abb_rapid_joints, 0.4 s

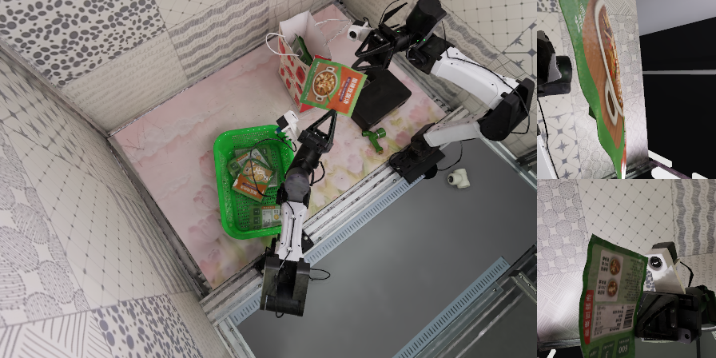R joints 5 68 59 15 -79 104, 269 -115 396, 10 99 1, -16 3 -99, 40. L joints -45 60 26 69 21 -109, 185 47 399, 29 -78 55, -8 55 83, 1. Camera -15 389 1033, 24 -19 -95, -59 -81 1
T_ROB_R: MoveAbsJ [4.6,68.2,59.0,14.9,-79.4,104.1], vmax, fine, tool0;
T_ROB_R: g_MoveTo 39.7;
T_ROB_L: MoveAbsJ [-44.8,59.6,26.1,69.1,21.3,-109.2], vmax, fine, tool0;
T_ROB_L: g_MoveTo 0.6;

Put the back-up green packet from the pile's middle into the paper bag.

T_ROB_R: MoveAbsJ [7.5,74.5,73.3,-2.6,-79.7,84.0], vmax, fine, tool0;
T_ROB_R: g_MoveTo 40.1;
T_ROB_L: MoveAbsJ [-37.7,60.6,31.4,60.7,32.6,-102.1], vmax, fine, tool0;
T_ROB_L: g_MoveTo 0.0;
